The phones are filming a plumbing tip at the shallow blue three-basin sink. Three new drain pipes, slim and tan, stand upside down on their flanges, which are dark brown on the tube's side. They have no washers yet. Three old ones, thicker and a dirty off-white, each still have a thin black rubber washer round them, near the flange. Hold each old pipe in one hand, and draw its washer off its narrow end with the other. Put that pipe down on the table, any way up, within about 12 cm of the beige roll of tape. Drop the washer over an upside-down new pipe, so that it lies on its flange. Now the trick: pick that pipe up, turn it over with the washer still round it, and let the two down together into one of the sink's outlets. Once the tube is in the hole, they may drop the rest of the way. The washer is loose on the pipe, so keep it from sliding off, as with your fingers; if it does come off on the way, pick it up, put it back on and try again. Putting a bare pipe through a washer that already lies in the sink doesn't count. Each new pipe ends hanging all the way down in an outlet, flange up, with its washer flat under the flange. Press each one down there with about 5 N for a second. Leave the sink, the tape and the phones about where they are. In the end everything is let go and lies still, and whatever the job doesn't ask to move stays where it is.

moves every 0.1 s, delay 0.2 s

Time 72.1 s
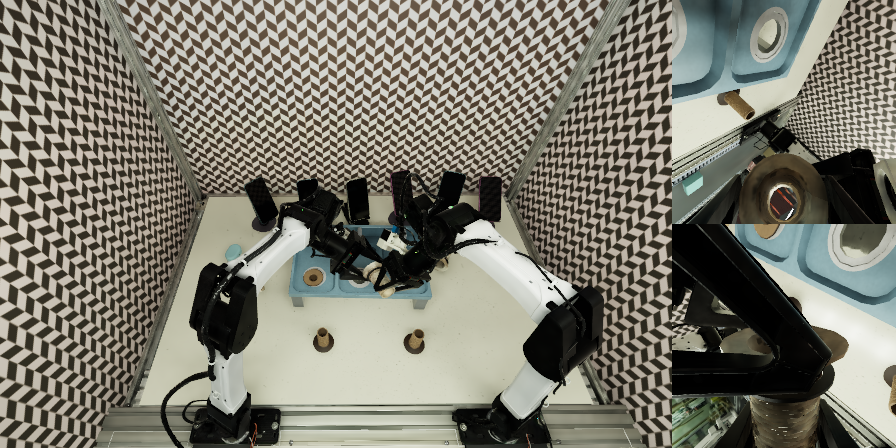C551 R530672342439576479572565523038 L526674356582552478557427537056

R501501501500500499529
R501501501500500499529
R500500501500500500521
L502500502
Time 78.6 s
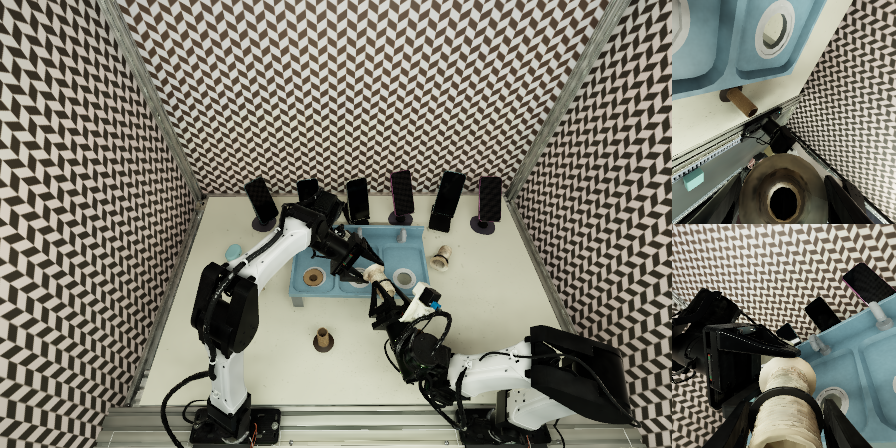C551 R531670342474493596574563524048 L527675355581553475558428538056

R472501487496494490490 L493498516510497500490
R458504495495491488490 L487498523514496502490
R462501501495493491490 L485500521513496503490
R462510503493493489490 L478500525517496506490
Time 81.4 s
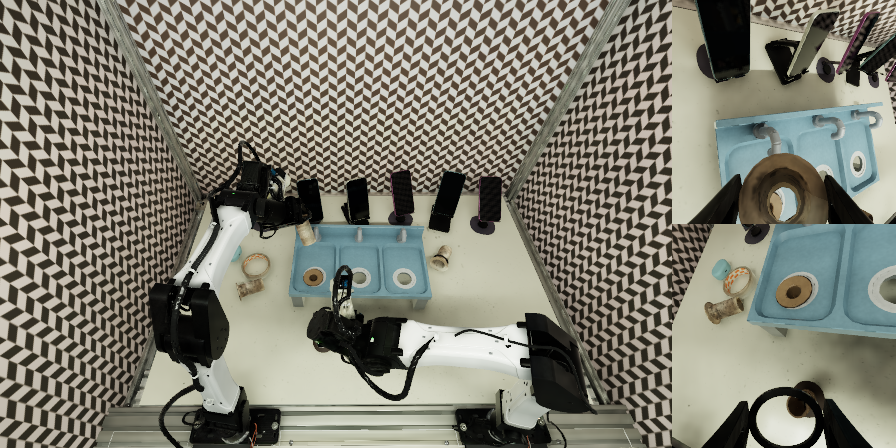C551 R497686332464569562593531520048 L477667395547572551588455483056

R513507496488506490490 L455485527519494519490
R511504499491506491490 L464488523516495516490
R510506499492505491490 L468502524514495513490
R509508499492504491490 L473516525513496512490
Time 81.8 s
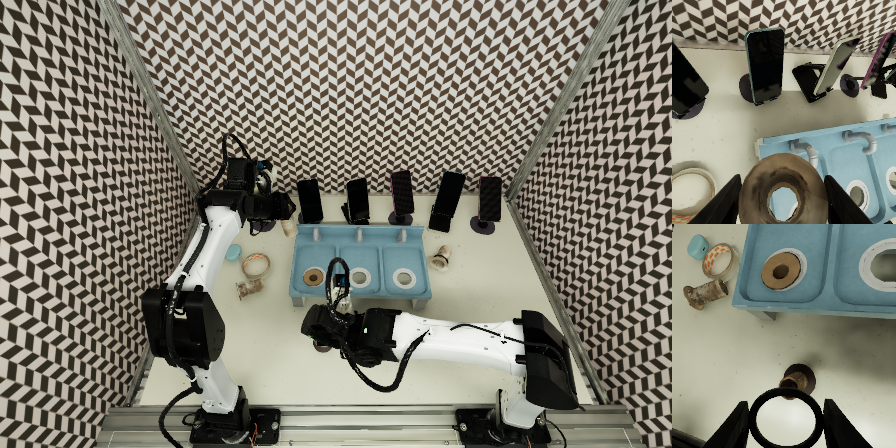C551 R498687331470578555595526515048 L467665400537571561593468481056

R507508500491504490490 L473525527513496511490
R502511501491503490490 L472528528514496511490
R498513502492502490490 L472529529516496510490
R496516502492501490490 L473532530516496510490
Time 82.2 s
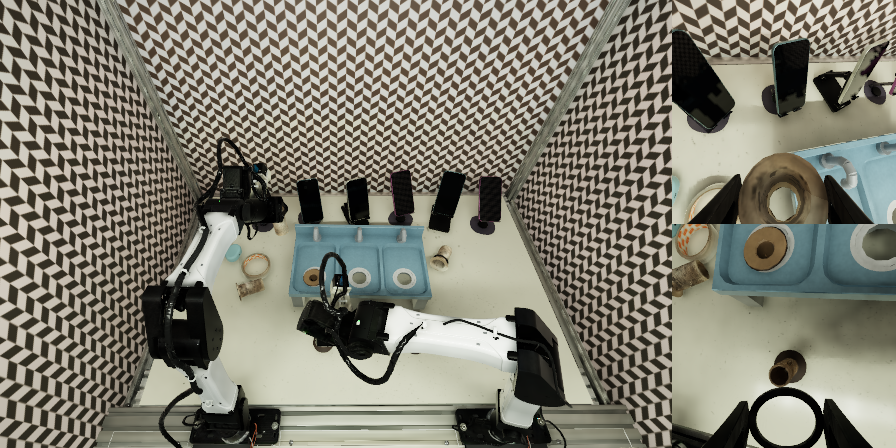C551 R500689329477585547597520511048 L461671404530568567595477480056

R498514502494501492490 L478524526513496509490
R498513503494500493490 L478524523513496509490
R498512503494500493490 L478522519513496509490
R496512504495500493490 L477524515512496508490
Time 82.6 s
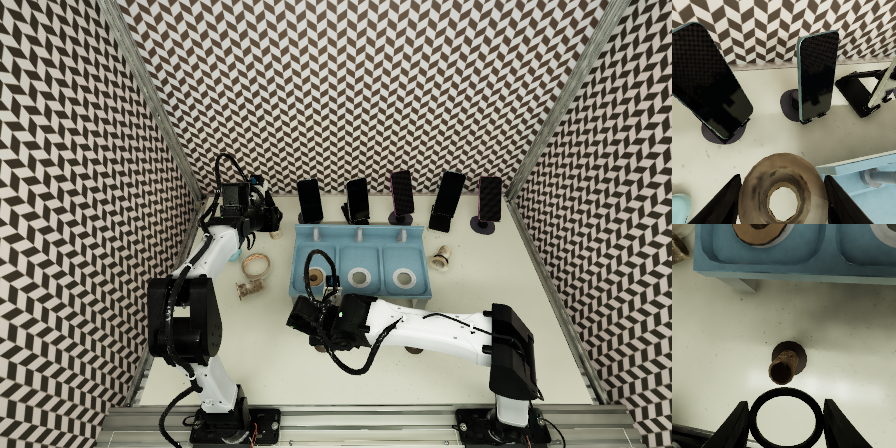C551 R497693328483591539598514510048 L456681408526563573597484479056

R496512504496499493490 L477523514511496508490
R499511504497499493490 L480517515510496507490
R501507505499499495490 L484510514508496506490
R501505506499500495490 L486507512507496506490
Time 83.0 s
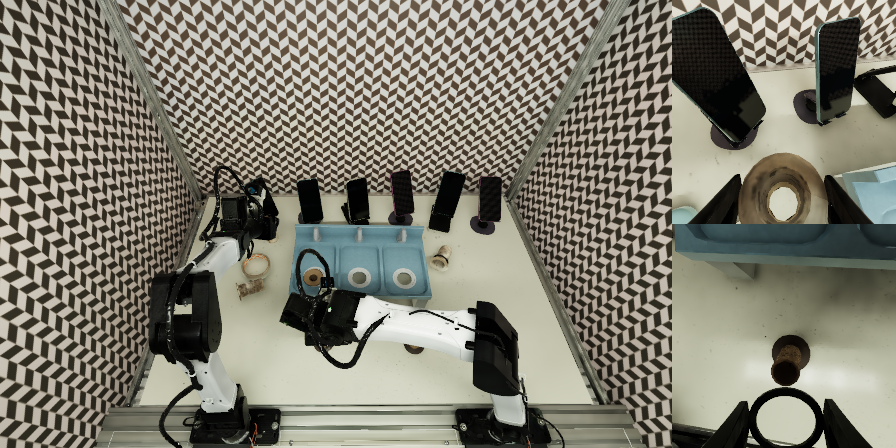C551 R495696327486594532599511509048 L452689409523558578597490479056

R501505506499500495490 L486508509506496506490
R500506506500500495490 L485512506505496506490
R501508506500499495490 L484514505504495505490
R502507506500499495490 L484514505504495505490
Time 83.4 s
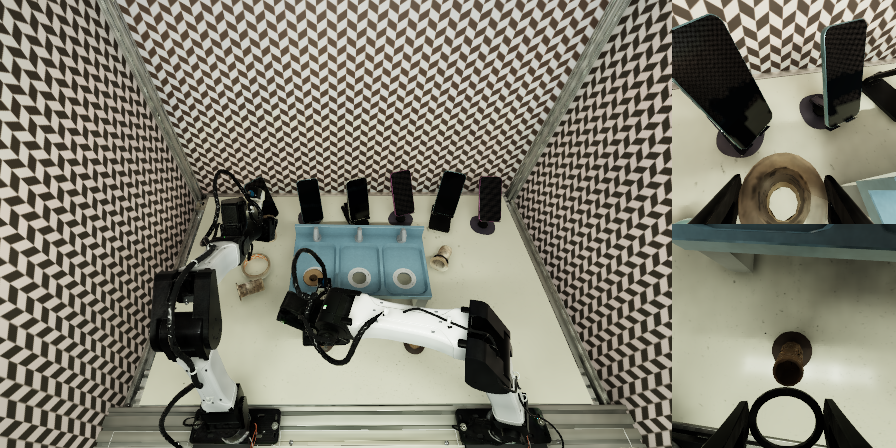C551 R494698327488595528599510510048 L450691411522554581597494478056

R501506506500499495490 L485514506504495505490
R501504507501500496490 L486512506504496505490
R502504507501500496490 L487509507503496504490
R503504507501500496490 L488507506503496504490
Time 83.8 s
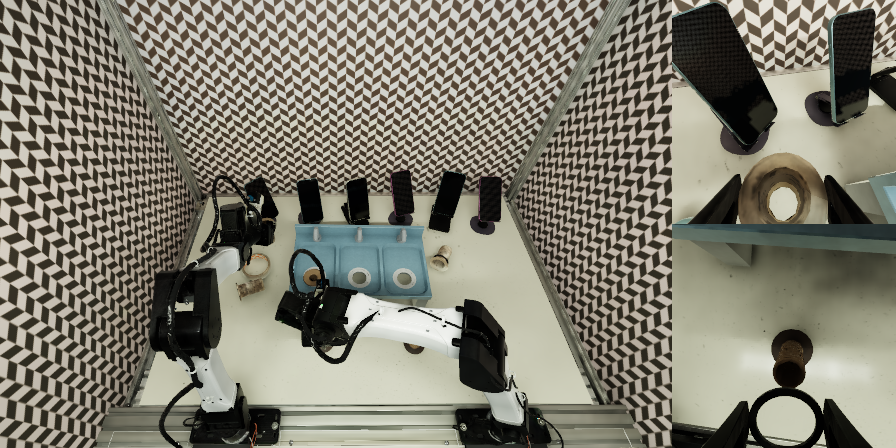C551 R494699326489596526599508510048 L449694410520553583598496479056

R502503507502500496490 L489506506502496503490
R502503507502500497490 L490507505501496503490
R502503507502500497490 L490507505501496503490
R503502507502500497490 L490507505501496503490
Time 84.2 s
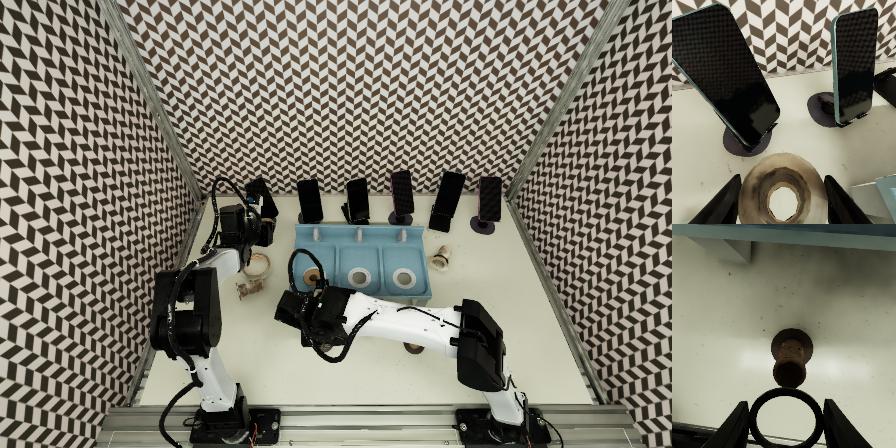C551 R494699326490596525599508510048 L448694410520551583598497479056

R502501506503500498490 L491507504500496503490
R502499504503500498490 L494504502500497502490
R502499503 L497502501
R501499502
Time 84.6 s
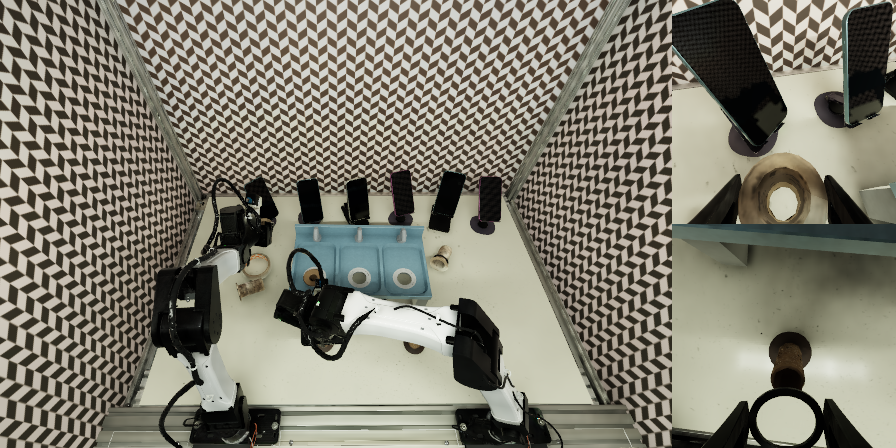C551 R494700328491596525599506510048 L446695411517552584598499481056

hold
hold
hold
hold
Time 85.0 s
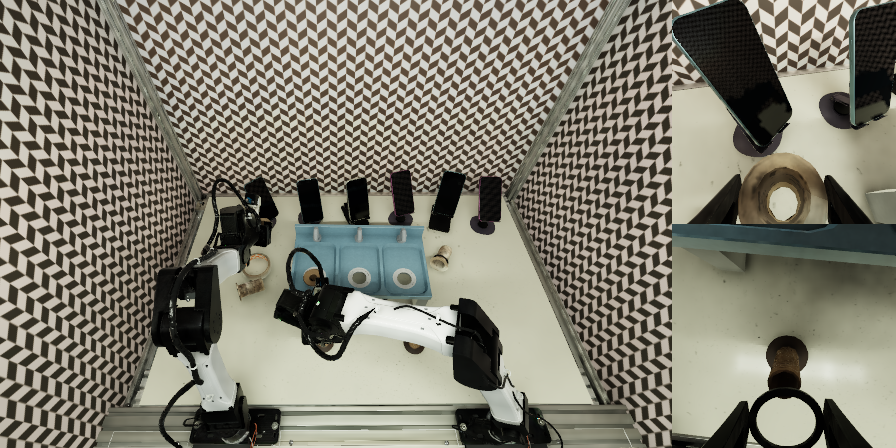C551 R495700328493596527599505510048 L446695412515551585598500483056

hold
R499502502 L501508500
R499503505499501500490 L501516500
R498503504 L501515500
R498505505 L501514500
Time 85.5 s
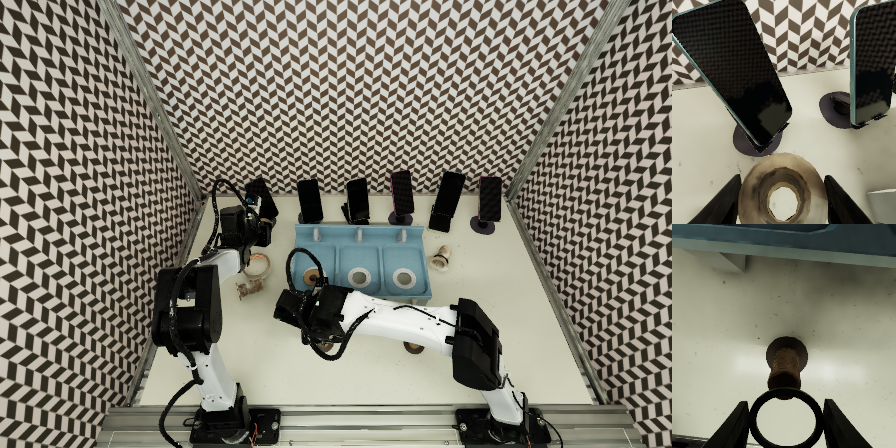C551 R494700329493596527599504510048 L446697412515551584598500483056

R499505504499501500490 L501508502
R499506503 L501506503
R498505503499501500490 L500507502
R498505503 L500506502
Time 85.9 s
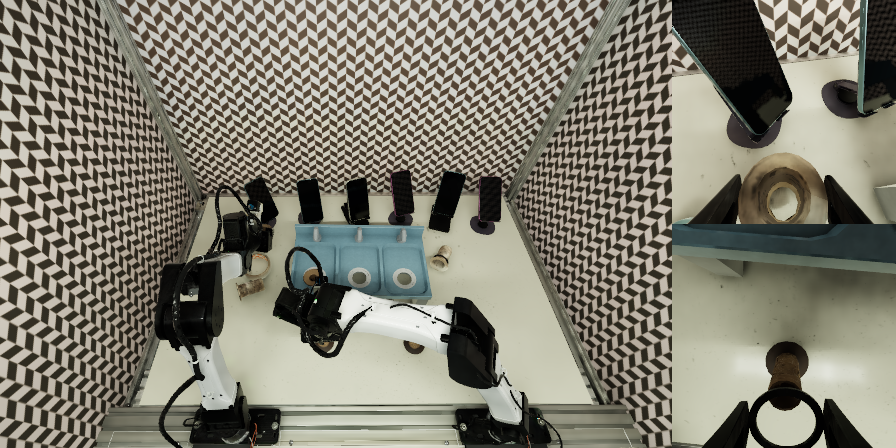C551 R494702330494596527600503509048 L446703411515553584598499483056

R497504503 L501504502
R498505502499501500490 L500501502
R497507502 L500501501
R498506501
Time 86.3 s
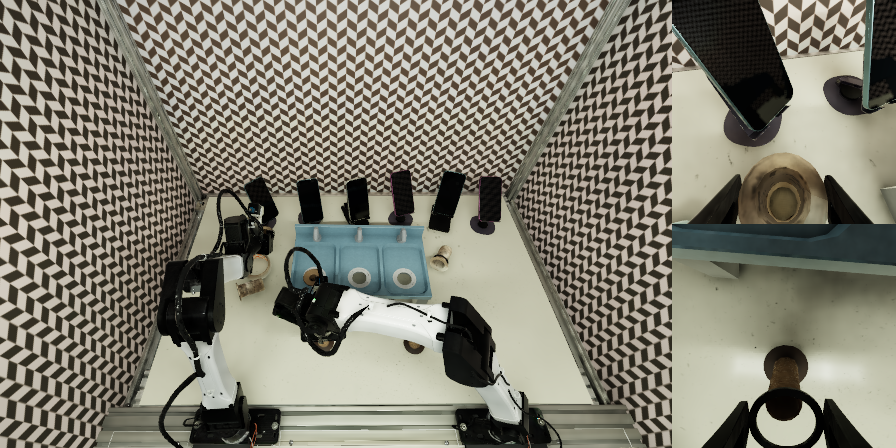C551 R494703331495596527600503509048 L446705411515552584598500483056

R499504500
R498502500499501500490
R499502500
R499502500
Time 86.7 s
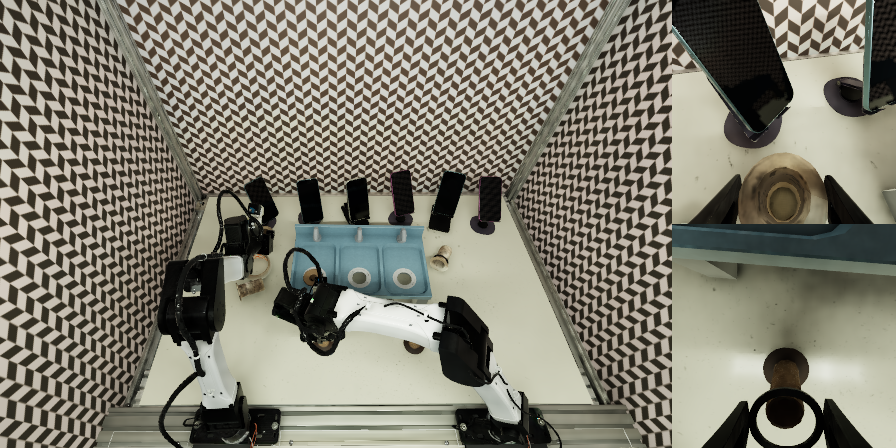C551 R494704331496596527600502509048 L446705411515551585598500483056

R501502499
hold
hold
R501503499 L501501500500501500519
R501505499 L501501500500501500519
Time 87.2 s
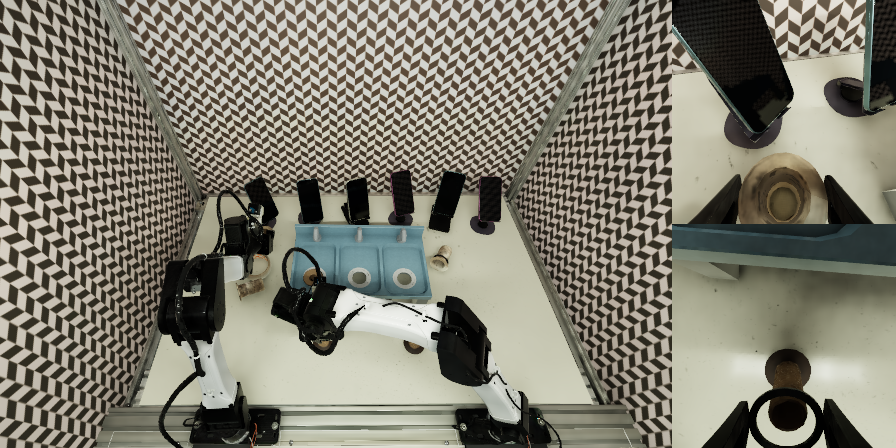C551 R494705332496596527600502508048 L445705412515551585598500483056

R502510499499500498490 L501499499500500500515
R502514499498500497490 L501496498
R502515498498500497490 L500485495
R502513498498500497490 L500475493
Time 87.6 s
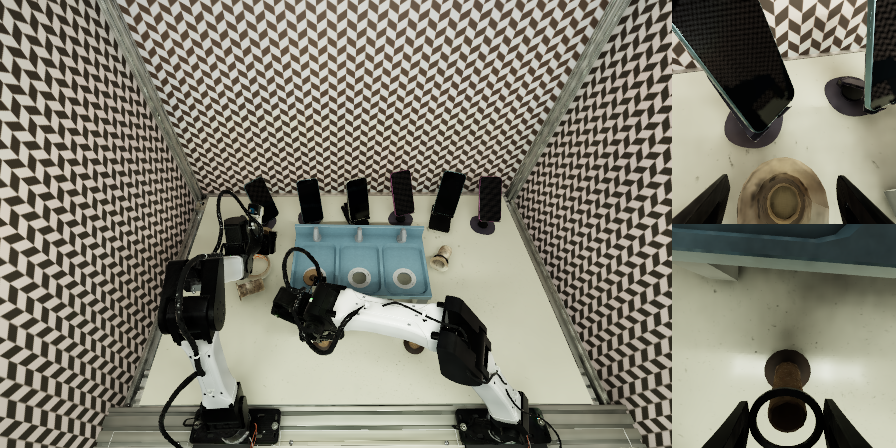C551 R494706332497596526600501508048 L445706411515551584598500483073

R501508498 L499469491
R501506498 L499467492
R501504498 L499470492
R501504498 L500476492
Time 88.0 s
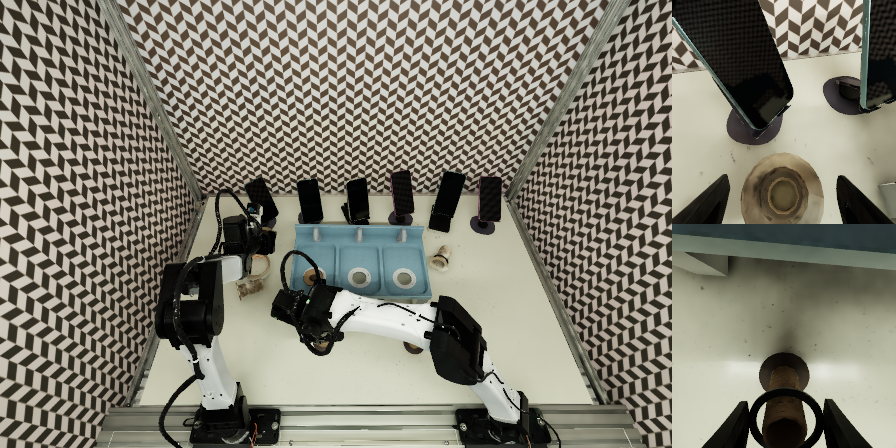C551 R494708332499597525600499508048 L445702410515552584599500483073

R501504498 L501479492
R501504498 L501478493
R501504498 L501477494
R500504499 L501477494
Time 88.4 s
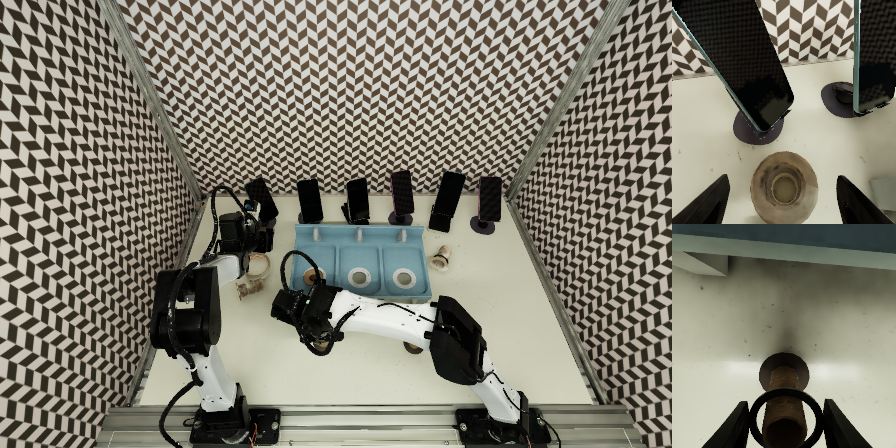C551 R494708332499597525600499508048 L445698408514552584599500483073

R499502499 L501476495
R499502499 L501478496
L500479497
L500481498
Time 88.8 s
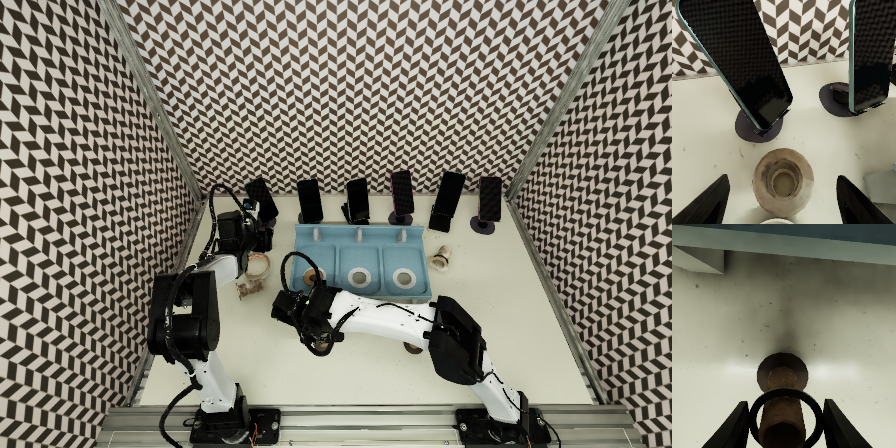C551 R494709331499597525600498508048 L445696407515553584599500483073

L501481499
L501481499
L501481500
L501482501503501500500
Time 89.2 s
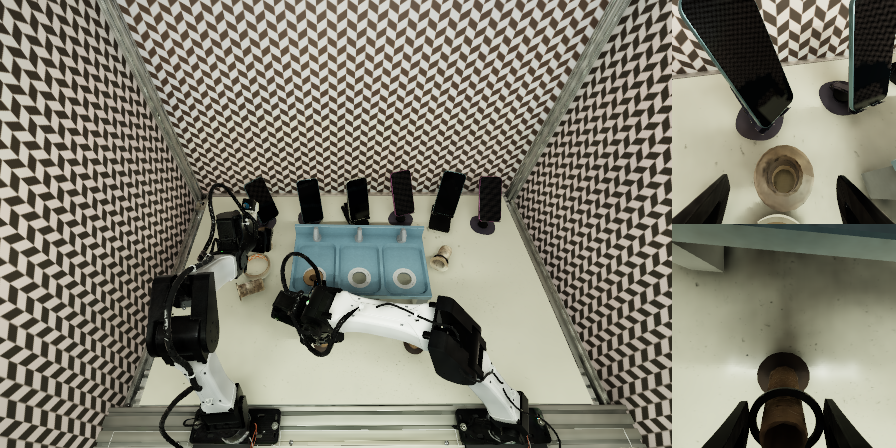C551 R494709331499597525600499508048 L444696406515554583599499483073

L501487502
L500494502
L500498501
hold
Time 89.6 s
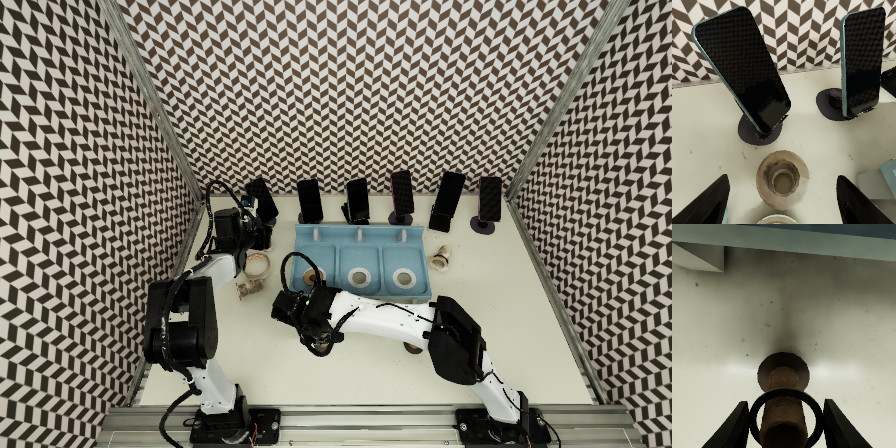C551 R494709331499597525600499508048 L445691406515551584598500482073

hold
hold
hold
R500499500500500500515
R500499500500500500515
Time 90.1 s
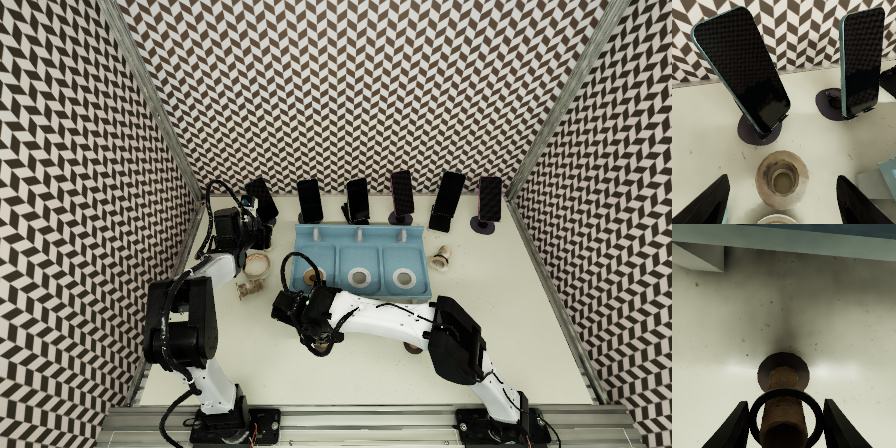C551 R494709331499597525600499508048 L445691406515552584598500482073

R500499500500500500512
hold
hold
hold
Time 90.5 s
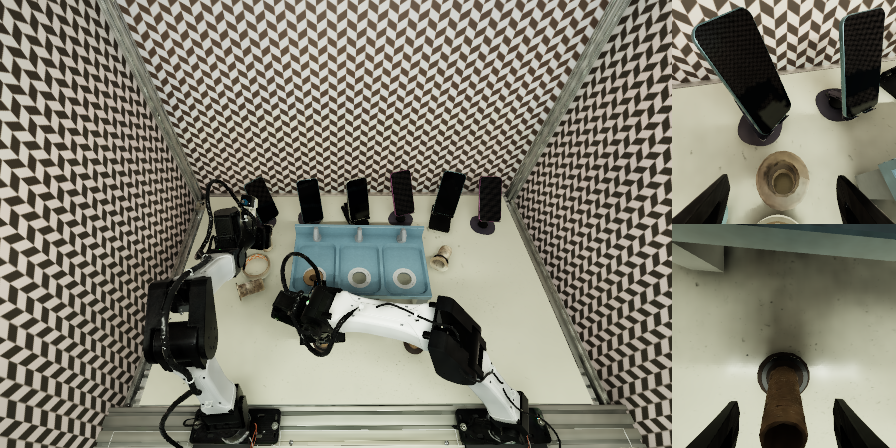C551 R494709331499597525600499508062 L445691406515552584598500482073

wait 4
R500499500500500500460 L504498498498500497480
R500499500500500500460 L507497496497500495481
R499499500500500500467 L517493490492499490489
R500500500500500500482 L525491484487499485500
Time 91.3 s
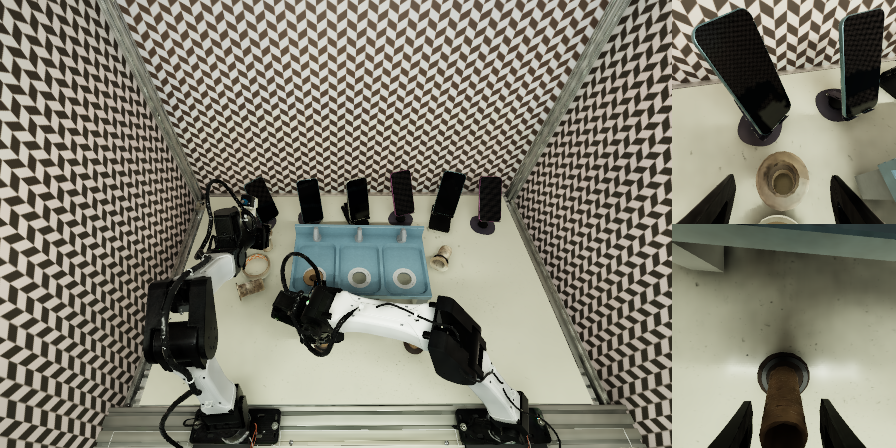C551 R494709331499597525600499508028 L445691406516552584598499482055

R500499500500500500483 L532490479483498480500
R500499500500500500483 L539492475481498477500
R499487499502500501490 L540498470478498476500
R499475497503499502490 L540501468475498476500
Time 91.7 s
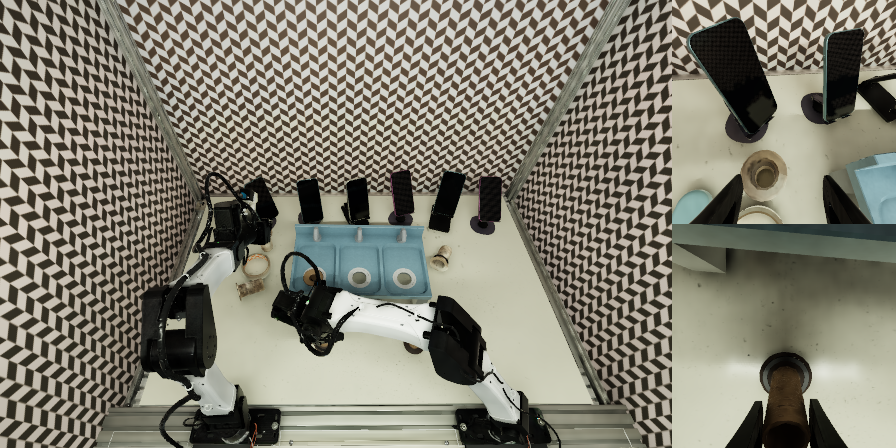C551 R494709331499597525600499508028 L451684403522555580597484484054

R498462493507498504490 L536502470476498477500
R498450490511497506490 L533501473478497479500
R498442487514496508490 L529503474480498481500
R499435484517495511490 L528502475481498483500
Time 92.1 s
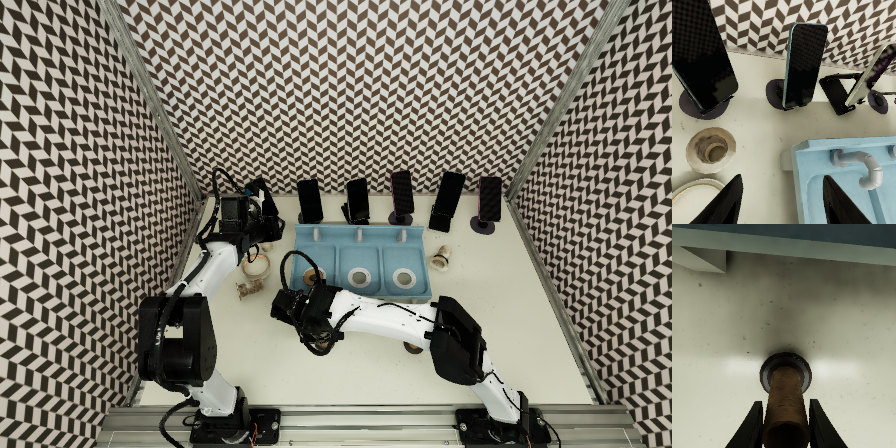C551 R494707331499597525600498509028 L460681398532562572593464489054

R503436485519496512490 L528501476481498483500
R507442486519497511490 L529498477482498483500
R506443490520497514490 L532496475481499482500
R506443493521497516490 L534495473480499480500
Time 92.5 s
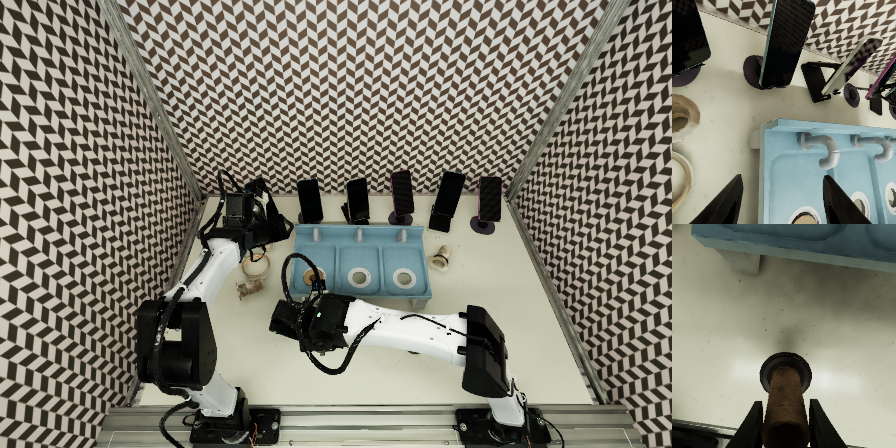C551 R494692324490593536599504516028 L467679393541565564586449497054

R505452498517499515490 L528497476482499484500
R503461518516499517490 L530496475481499483500
R502472536515498518490 L532495474480498481500
R502481534512498514490 L527497477483499484500
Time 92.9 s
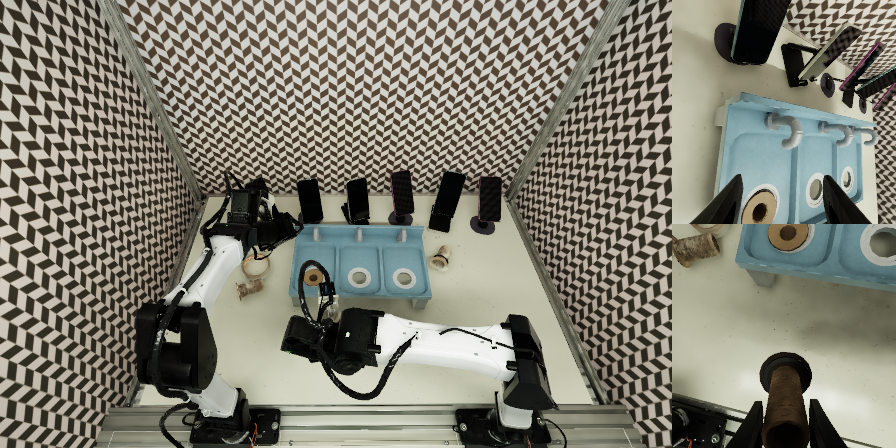C551 R497679320478585548597513522028 L476676388552565555576435506054

R501479541513498515490 L526497478484499485500
R497477541513496516490 L524497480484499486500
R501480544514494516490 L526496479483499485500
R498478536512495515490 L522498482486500488500
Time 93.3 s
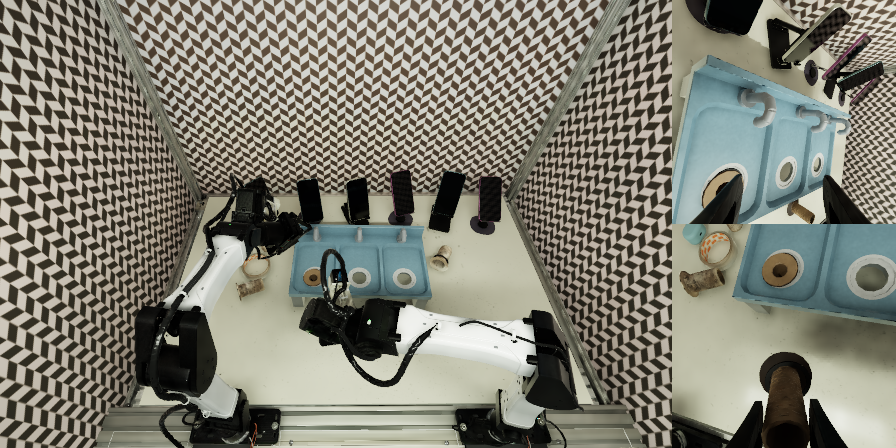C551 R501681330473580553596517522028 L482673384559564549567427514054

R499475534513494515490 L522497481486500488500
R500473533515493516490 L523496480485500487500
R506473537517492516490 L526495479484500486500
R504471532515494515490 L522497481486500488500
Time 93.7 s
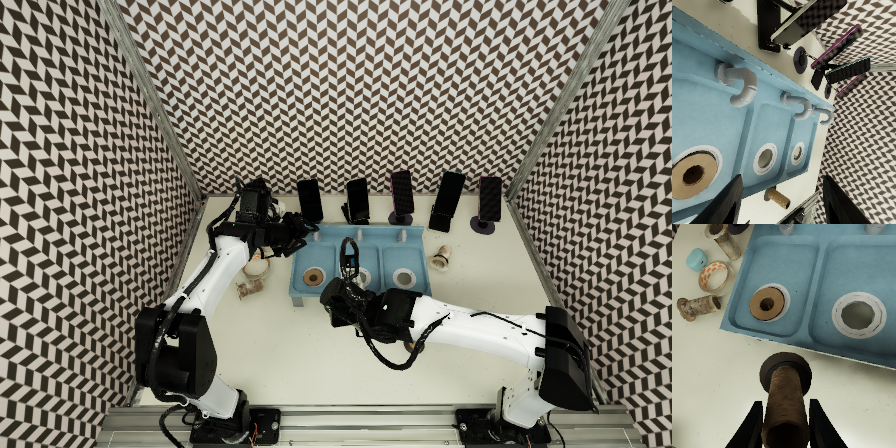C551 R506683341468574558594521525028 L487671381566561544558421522054

R504467532518493515490 L522497481485500487500
R505465532521493515490 L524497480484499486500
R510466532522493515490 L526498479484500485500
R506463536526493518490 L530498476482500483500
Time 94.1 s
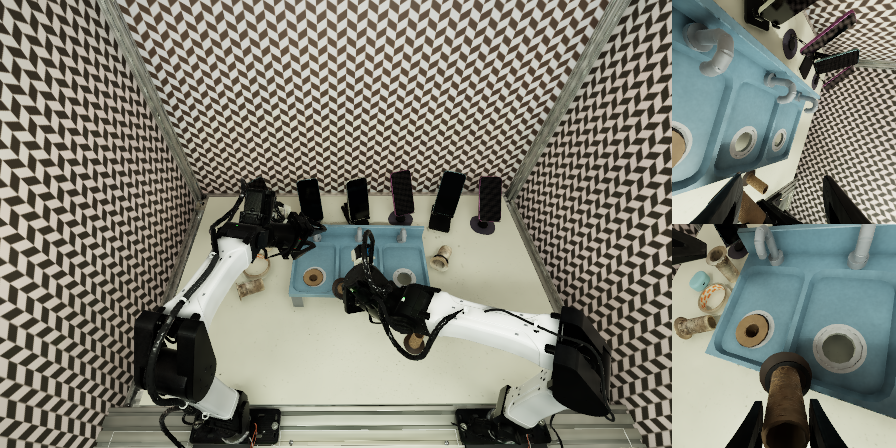C551 R512684352461566564592524532028 L494667377573556539547417531054

R497459534528491521490 L531499475480500482500
R490458524525491519490 L524502480482500486500
R485453520526491521490 L519503484485500489500
R483450520528490524490 L514505486487500492500
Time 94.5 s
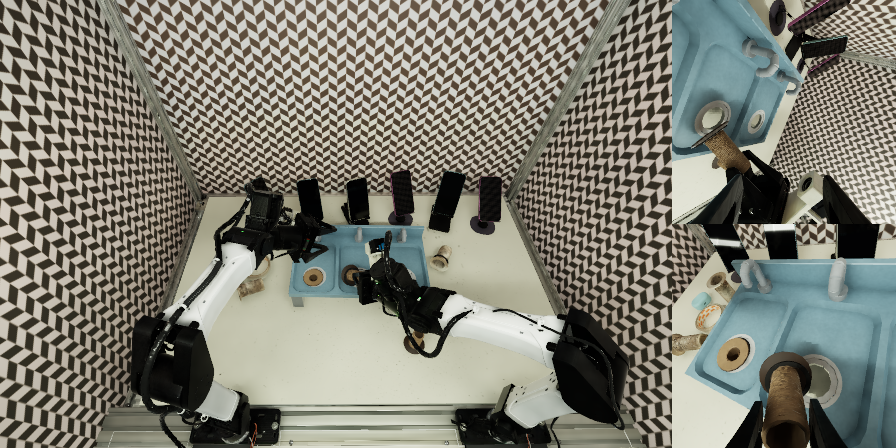C551 R518685361455555570589526537028 L501664372580549534535415539054

R488453517531490524490 L511508487489501494500
R493455516531491523490 L509510488491501496500
R493455509527492519490 L506511490492501498500
R494450504526493518490 L505513491493501499500
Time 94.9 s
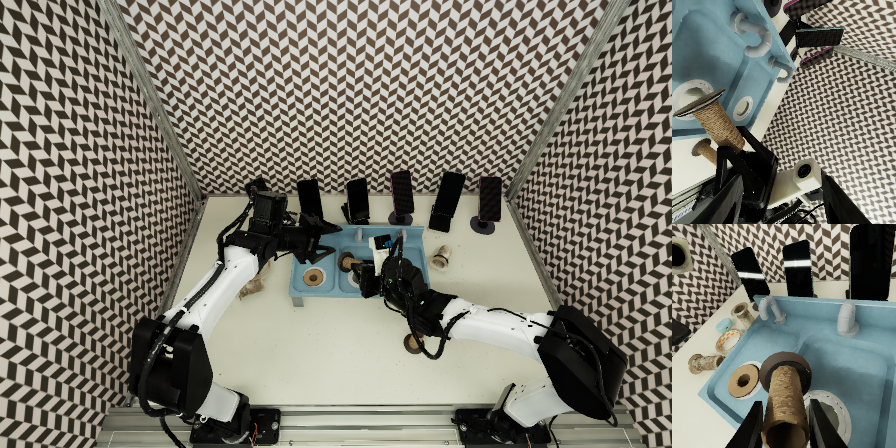C551 R517682366444536575583531547028 L504662371583544532528415545054

R497449501525494517490 L505513491494502499500
R501454499523495515490 L505513491494502500500
R503460499522495513490 L504511492494502500500
R504461497521496512490 L503507495496501500500
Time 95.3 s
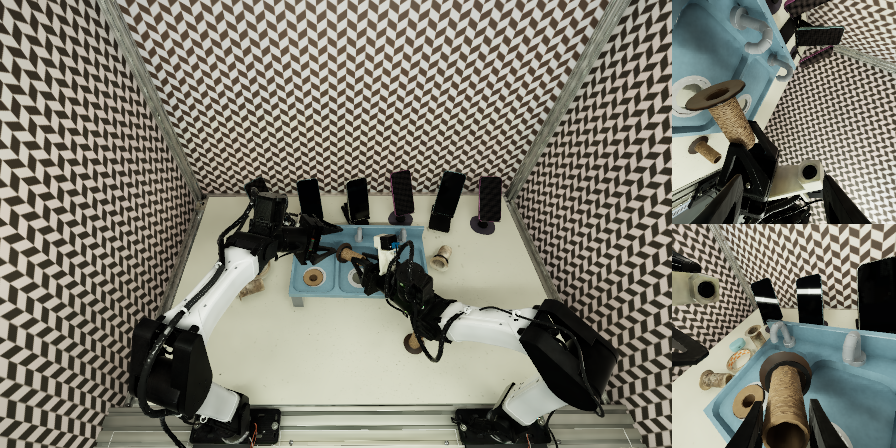C551 R517678369438518576577531556028 L504662370584544532527416547054

R504462496520496512490 L501506497497501500500
R503465495517497510490 L500506498
R501467495514497509490 L500504499
R500470495512498508490 L500503500
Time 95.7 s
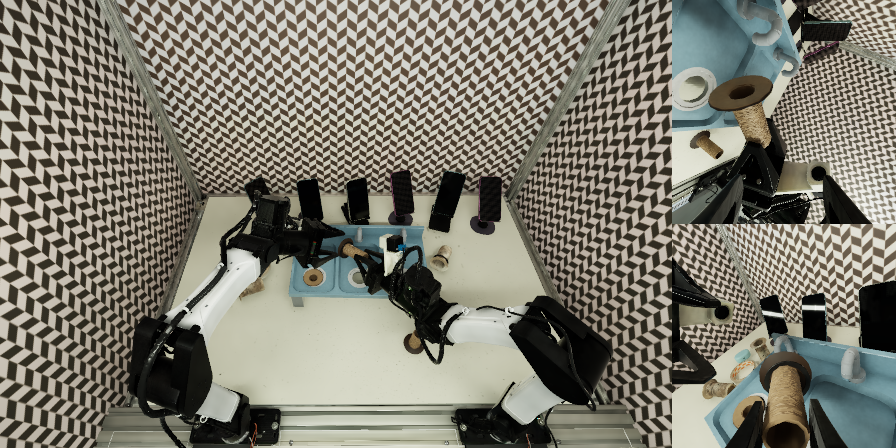C551 R518675369435506576574529561028 L505664368585544529527417549054

R500473496511498507490 L499503500
R501476496510499506490 L500503500
R501478496509499505490 L500502501
R501480497508499505490 L500502501
